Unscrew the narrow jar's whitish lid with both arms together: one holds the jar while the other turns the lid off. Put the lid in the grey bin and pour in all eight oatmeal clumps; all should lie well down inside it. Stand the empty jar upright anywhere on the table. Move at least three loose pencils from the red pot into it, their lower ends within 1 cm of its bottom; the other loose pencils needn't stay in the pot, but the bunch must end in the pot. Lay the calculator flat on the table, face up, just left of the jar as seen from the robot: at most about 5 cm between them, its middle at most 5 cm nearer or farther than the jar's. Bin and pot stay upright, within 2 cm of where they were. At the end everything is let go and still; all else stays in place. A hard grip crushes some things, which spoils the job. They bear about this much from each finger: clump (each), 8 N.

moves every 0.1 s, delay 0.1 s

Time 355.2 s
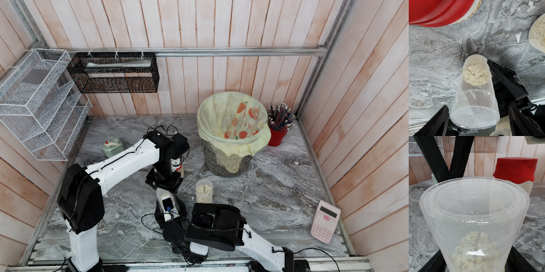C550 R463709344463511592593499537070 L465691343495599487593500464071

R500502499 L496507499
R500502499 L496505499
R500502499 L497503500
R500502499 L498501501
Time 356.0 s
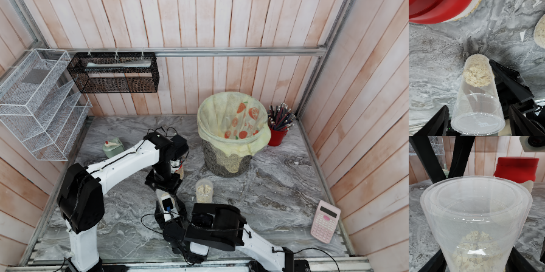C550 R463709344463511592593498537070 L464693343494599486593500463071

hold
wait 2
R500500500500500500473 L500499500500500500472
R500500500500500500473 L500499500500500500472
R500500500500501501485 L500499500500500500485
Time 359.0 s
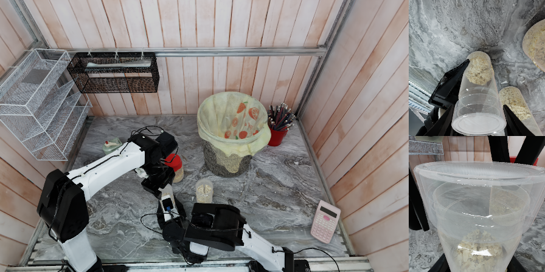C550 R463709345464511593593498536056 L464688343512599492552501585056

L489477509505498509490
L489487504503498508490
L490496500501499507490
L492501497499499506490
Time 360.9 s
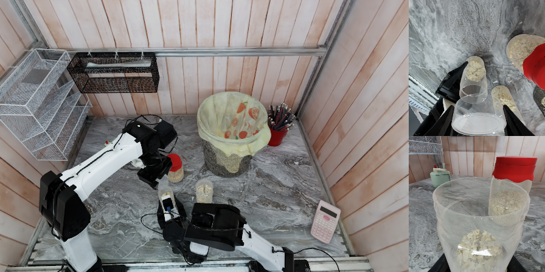C550 R463709344464511593593498536056 L462676348505600501552496586056

L519457522531526494490
L526451527538531493490
L534442531546538493490
L538439533550542495490
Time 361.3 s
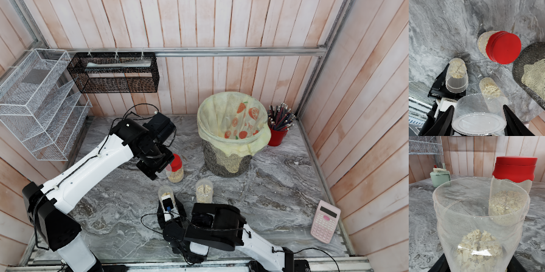C550 R463709344464511593593498536056 L467662352515594529571469564056

L542439531553545498490
L545436531556546500490
L547434528558545503490
L548430526560545504490
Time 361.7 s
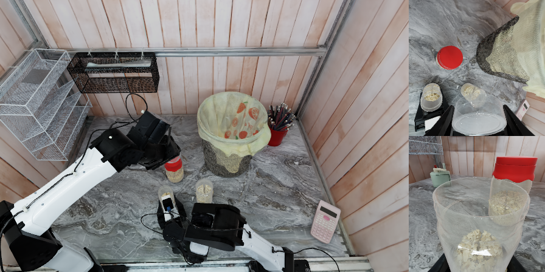C550 R463709344464511593593498536056 L477647358536574557587451508056

L547429523562542507490
L545430519563539508490
L543435515560534508490
L541438512556530507490
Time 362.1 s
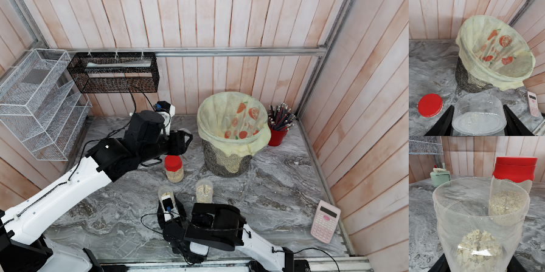C550 R463709344464511593593498536056 L487633365555546570584470454056

L538447513549524505490
L536456514542519504490
R501503500499500498490 L542477526527512502490
R501506499499500497490 L548494538514507501490
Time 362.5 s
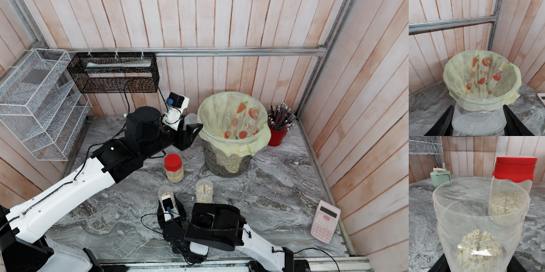C550 R463709344464511593593498536056 L496624370565526571574497433056

R504496500498502494490 L551497544508505499490
R508486501498503492490 L549493542507504496490
R519466501497509491490 L544491537507504495490
R529447502497515493490 L542493535507504495490
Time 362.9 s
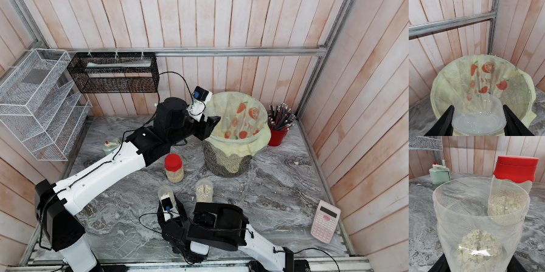C550 R465707344466515593593492536056 L511629384565527571574499432056

R544436501496521494490 L539494532507504495490
R556438499496524493490 L536497528506504496490
R564451496495523490490 L525496517505504497520
R567461495494521487490 L515494507505504497520
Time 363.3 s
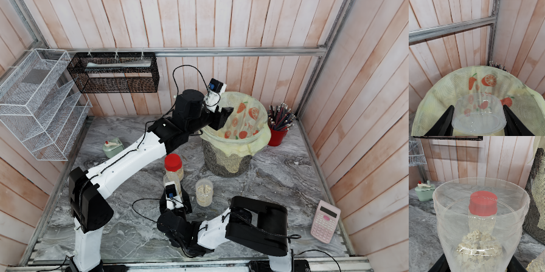C550 R476683345483518597598495518056 L521630394566525571574499432060

R568465495494519486490 L508490501505504497515
R569462495494518487490 L507486500506504496500
R574460496494518487490 L499483491507504496500
R579459496493518486490 L490479482507504495500
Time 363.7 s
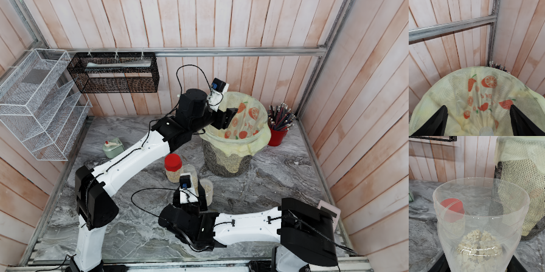C550 R493671343497527596599489506056 L521631394566525571573499432074

R585457496492518484490 L475478467506503496500
R588454495492517483490 L464468456506503496500
R588450496490516479490 L456462452505503495500
R586448497488514476490 L453464453503502496500
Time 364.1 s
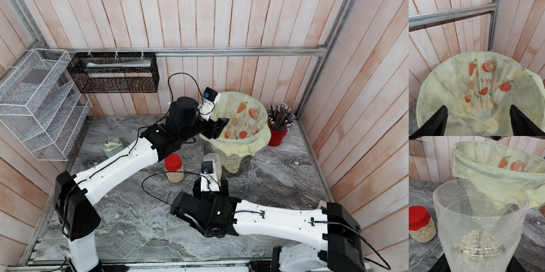C550 R515657344516534593598480491056 L510632383565530570573500432074

R578445504485513472490 L442483462497499500500
R573443510484512470490 L433503471490495504500
R565441524482512465490 L425518482487491506500
R557443534480510460490 L422523486486489507500
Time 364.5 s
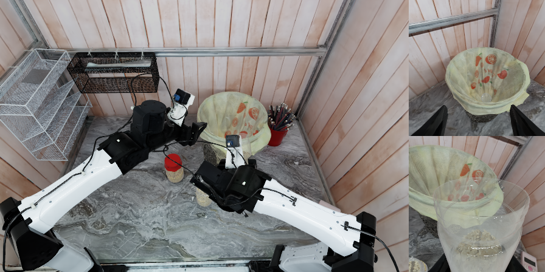C550 R536637350537540584590463477056 L488626372559536572578498437074

R544448550479508456490 L424525486486488507500
R535451559479506455490 L425524485487488506500
R515456564481500456490 L425524484489487506500
R499458565484497458490 L425524484490486506500
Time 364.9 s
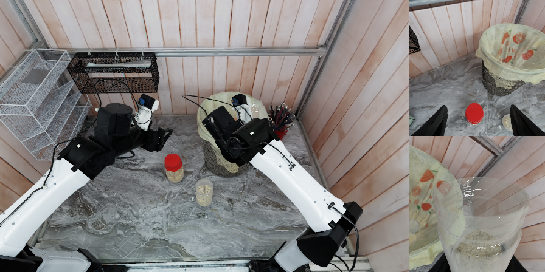C550 R547623370559537572569431479055 L460632368542550575588497453074

R494471551480491460490 L429522485492486506500
R495481537476488461490 L433520486493486506500
R503487526468486457490 L448514491496488505500
R508487524464485454490 L460509496499491503500
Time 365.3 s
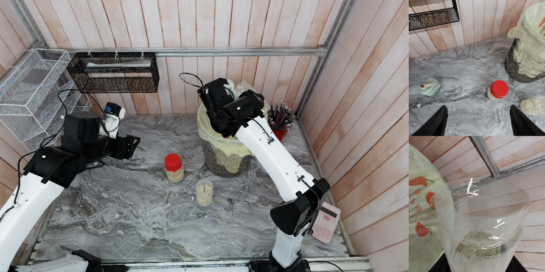C550 R543619386562531572540408506055 L436637362523560577596499472074

R507489517459483450490 L481504501501496501500
R505494510455482446490 L492503503
R503496503455482448490 L501500504503502500500
R503495500457483451490 L502500505504502500500
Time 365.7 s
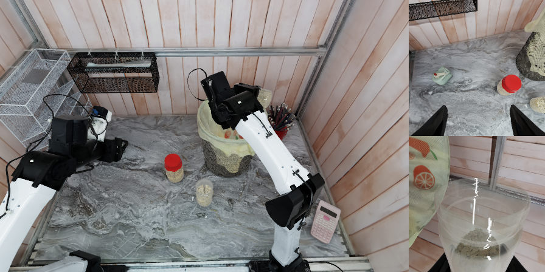C550 R544617390563530572491411545055 L430638361519562576597499477074

R504495499461484455490 L502499505504502500500
R504496499463485457490 L502499505504502500500
R505496498467487461490 L502495506505502499500
R505497498470489465490 L502493506505502499500
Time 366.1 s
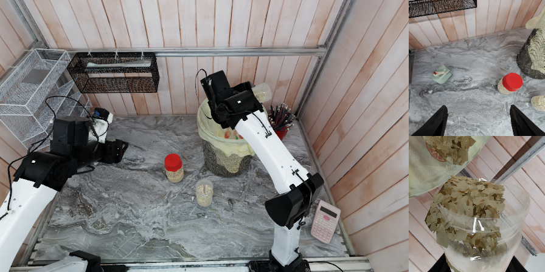C550 R543616391563530572451443566056 L430640361518562576597500476074

R505497497477492473490 L502493504504501499500
R506497497484495480490 L503495503
R506497497490498487490 L502498501
R506497497494500492490
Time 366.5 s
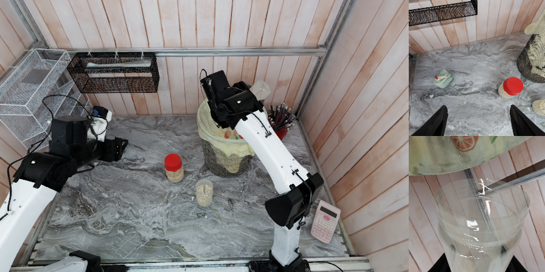C550 R543616392563529572436466569056 L430638363519559579597501476074

R506497496496501494490
R506497496497501495490 L501501499
R506497496498502496490
R506497496498502497490
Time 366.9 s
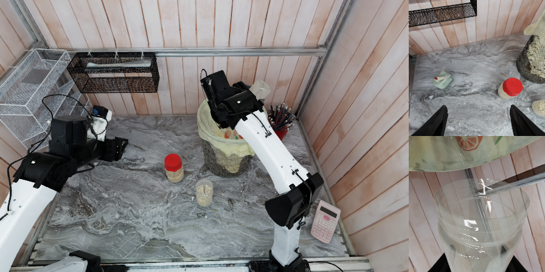C550 R543616392563530572435470570056 L430638363519559579597501476074

R505497496499502498490
R503498498
hold
R500502501
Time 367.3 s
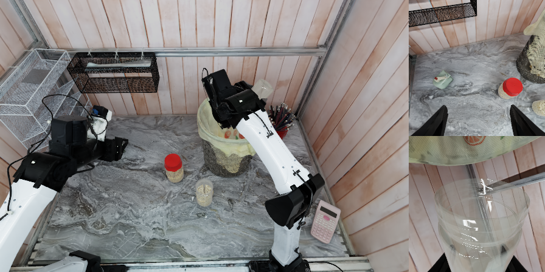C550 R545615390564529571435472571056 L430638363519559579597501476074

R499502501
hold
hold
hold
R502498501507501507490
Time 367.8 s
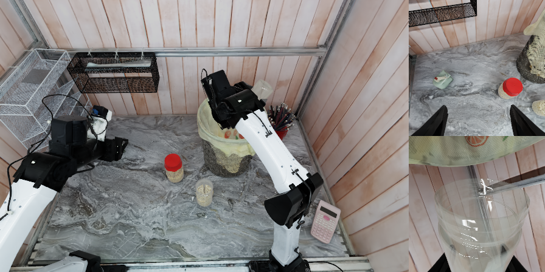C550 R545616391565529570435473571056 L430638363519559579597501476074

R504497503513503514490
R511496502520505522490
R517491498525506528490
R526488494532508536490
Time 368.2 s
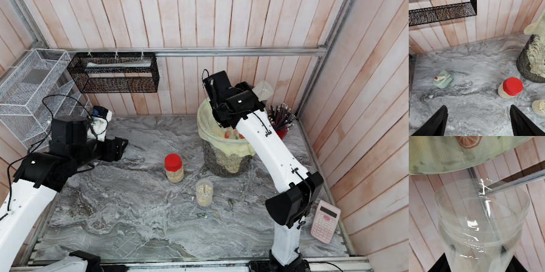C550 R547618392566529569444458571056 L430638363519559578597501476075

R531485492539510542490
R540491491547513547490
R544498492553516550490
R551509492559517551490
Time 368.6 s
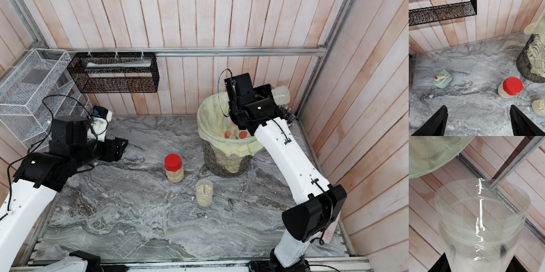C550 R563619388567529568478420556056 L430638363519559578597501476075

R554514492564519552490
R556520489568518549490
R555520488571519545490
R551524485573518539490
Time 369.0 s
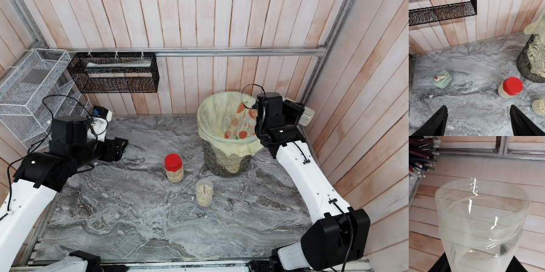C550 R585633381575524561524403508056 L430638363519559578597501476075

R548526484574518534490
R543531481574518529490
R541533479574519526490
R536538477573520522490
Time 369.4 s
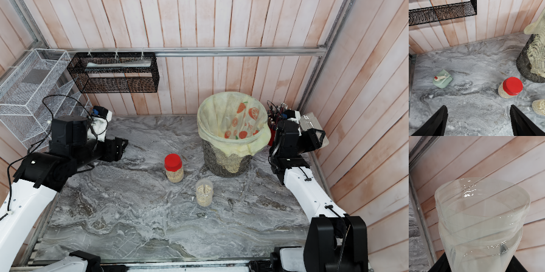C550 R602653373585514551543425449056 L430638363519559578597501476075

R533546476571522520490
R526555476565523517490
R522557476562523515490
R517554480555520512490
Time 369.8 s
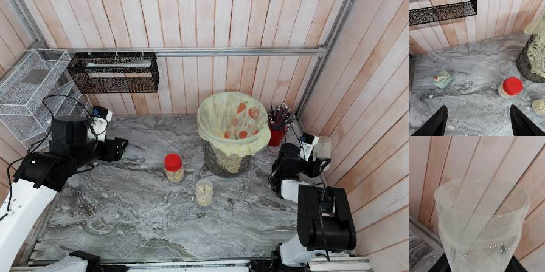C550 R612678366594509532533466412056 L430638363519559578597501476075

R514554481548517509490
R508550488535511507490
R504548493524505505490
R501539497515501503490
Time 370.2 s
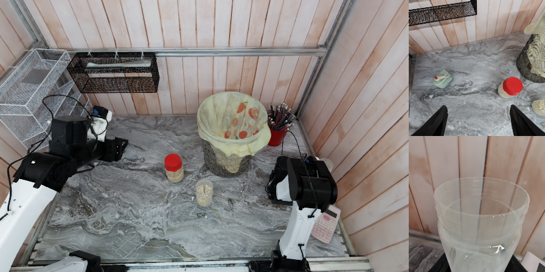C550 R615699362598510519520494402056 L430638363519559578597501476075

R500532500509499501490
R500522501505498500490
R500515503503498500490
R500505503503498500490
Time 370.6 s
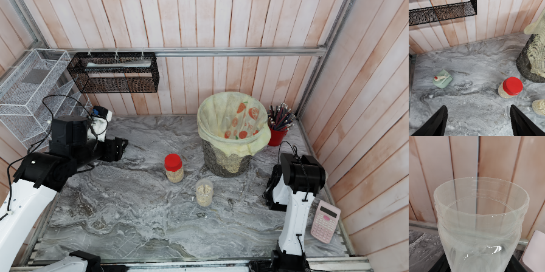C550 R615709360598510517518497402056 L430638363519559578597501476075

R499505503501497501490
R498505502500496501535
R498506502499496501535
R498505502500496501524
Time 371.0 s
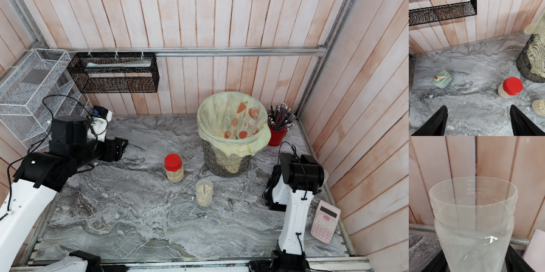C550 R615710360598510517517497401089 L430638363519559578597501476075

R499502503501496501500
R499501503501497501500
hold
hold
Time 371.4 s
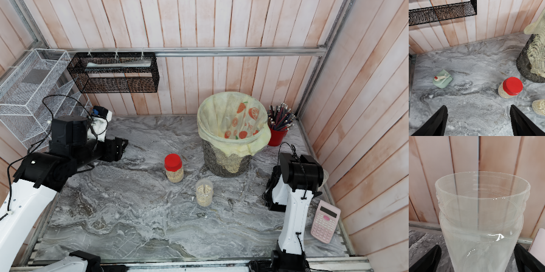C550 R615711361598510519520498402090 L430638363519559578597501476075

hold
hold
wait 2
R500492497496500500500
R499484495491500501500
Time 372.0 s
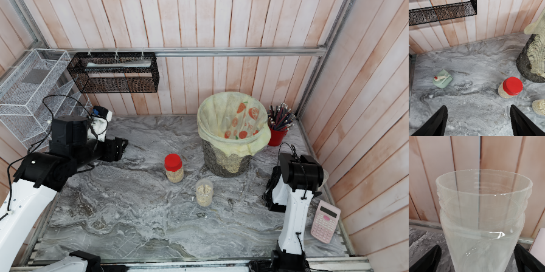C550 R615711361597511520520497402090 L430638363519559578597501476075

R500465496490500501500
R500448499493500501500
R499442503493498501500
R498446504490495502500
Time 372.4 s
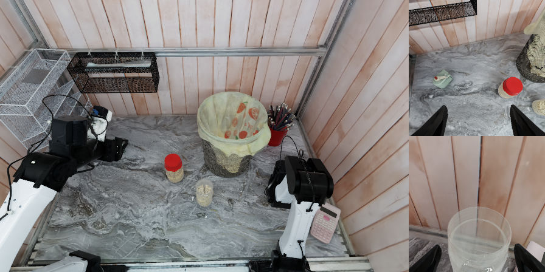C550 R615696361597512520521496402090 L430638363519559578597501476075

R493457524485485504479
R489462545483476505479
R483471562481467509470
R476477569479462512481
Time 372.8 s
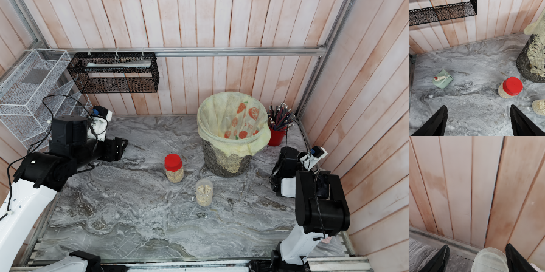C550 R613681371592517536538491408061 L430638363519559578597501476075

R469480569479459515472
R464479568479457516482
R459481564480455517477
R454482562480453518486
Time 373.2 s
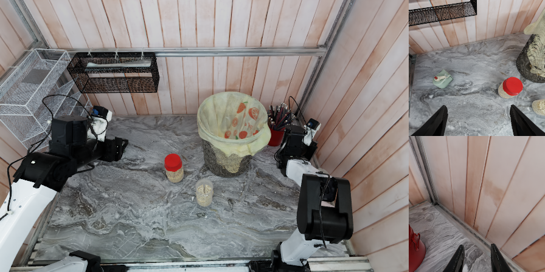C550 R605671394568536564571487431027 L430638363519559578597501476075

R451490557480452516493
R448502554479452515500
R447514546480456511500
R448516541483460509500
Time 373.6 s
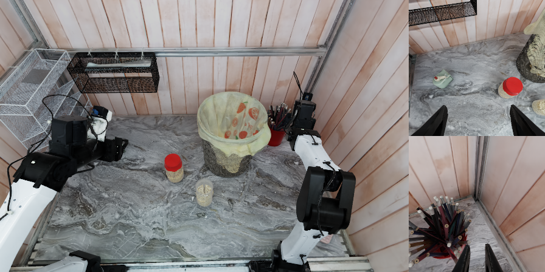C550 R594665414531553579594493468020 L430638363519559578597501476075

R449515536488468504500
R450511534492475501500
R463510530496484499500
R473508528499490499500
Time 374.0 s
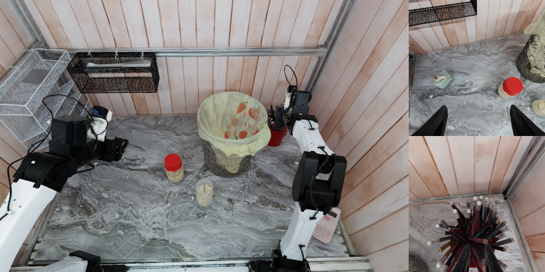C550 R582671426509562578600495492020 L430638363519559578597501476075

R487503517500495499500
R494497509501497498500
R496491505502497498500
R497488504502498498500
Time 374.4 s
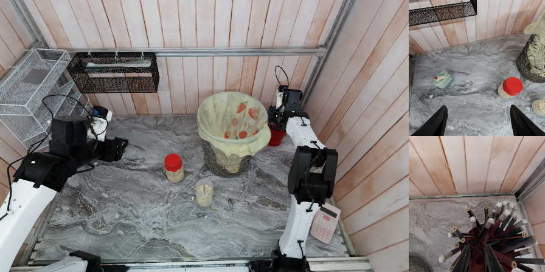C550 R580675429507563577600495495020 L430638363519559578597501476075

R497488504502498498500
R497488504502498498500
R498491503
R497496501
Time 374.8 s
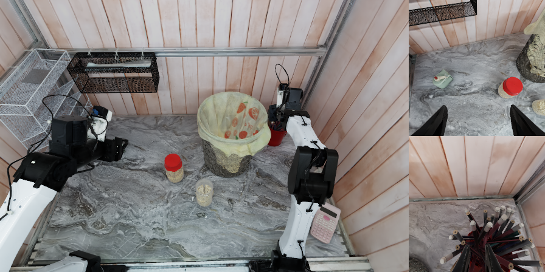C550 R580672430507561579600494496020 L430638363519559578597501476075

R497500500
R498501500
R498500500
hold
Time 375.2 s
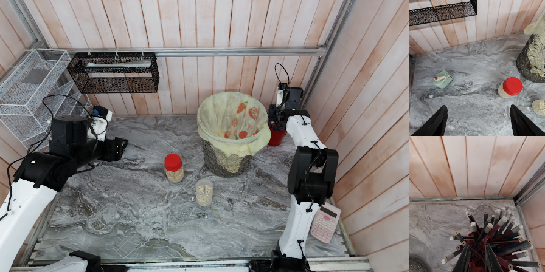C550 R580672430507562578600493497020 L430638363519559578597501476075

hold
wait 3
R497504508500496500500
R493508515499492500500
R495512520500494500500
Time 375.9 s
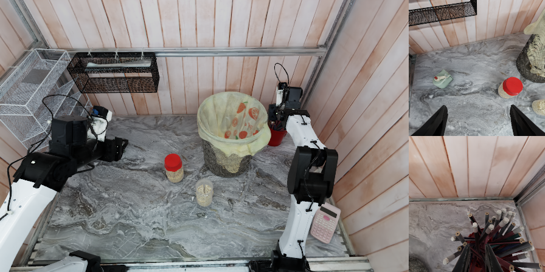C550 R579672432505561579600493499020 L430638363519559578597501476075

R498517519499497501500
R499517513
R499512511
R499506506
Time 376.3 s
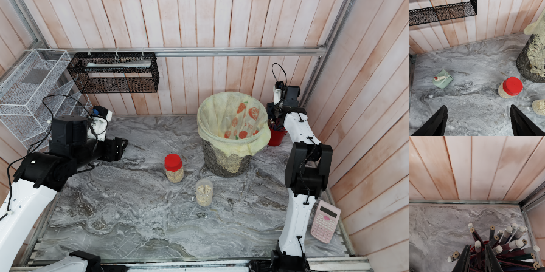C550 R579677437503562578600493501020 L430638363519559578597501476075

R499502504
R499500502
R499501502
R498502501
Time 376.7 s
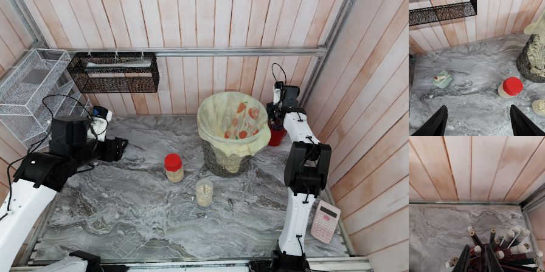C550 R579677438503562579600493501020 L430638363519559578597501476075

R498502501
R499502501
R499502501
hold
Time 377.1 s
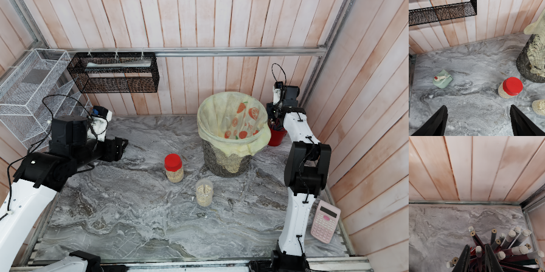C550 R578677438503562578600493502020 L430638363519559578597501476075

hold
hold
hold
hold
R501499501500500500480
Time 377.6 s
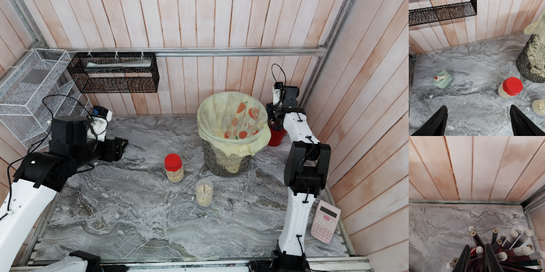C550 R578678438502562578600494502020 L430638363519559578597501476075

R502499502500500500480
R501502500499500500494
R501507497497500500500
R501502496496500500500
